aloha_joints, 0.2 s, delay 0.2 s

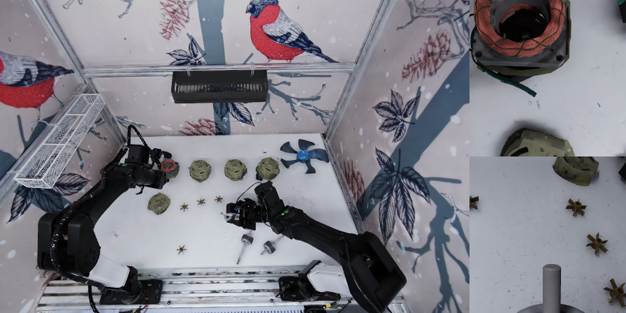R joints 34 72 32 0 -34 -42, 220 -39 132, 21 83 -52, 96 -8 25, 44. L joints -5 89 66 -39 3 7, 377 258 138, 46 -8 -88, -23 -97 -3, 50. Camera -121 -56 880, 64 0 -77, -2 -100 -1
[-0.084, 1.551, 1.155, -0.673, 0.060, 0.128, 0.54, 0.598, 1.251, 0.565, 0.006, -0.589, -0.740, 0.47]

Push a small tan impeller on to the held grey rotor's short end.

[-0.227, 1.653, 1.259, -0.834, 0.019, 0.199, 0.52, 0.598, 1.251, 0.565, 0.006, -0.589, -0.740, 0.00]
